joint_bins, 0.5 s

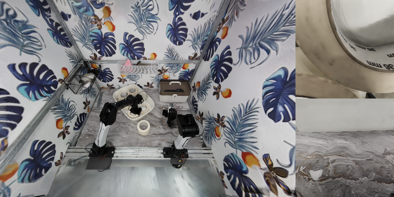R joints 5 97 23 46 8 4, 391 -294 45, 88 -6 -47, -7 -100 0, 93. L joints -35 129 104 -63 5 -13, 351 39 30, -3 -9 -100, -36 -93 10, 44. Camera -152 -79 891, 64 1 -77, 1 -100 0

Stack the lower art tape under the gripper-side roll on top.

128 128 128 128 128 128 255 128 128 128 128 128 128 121
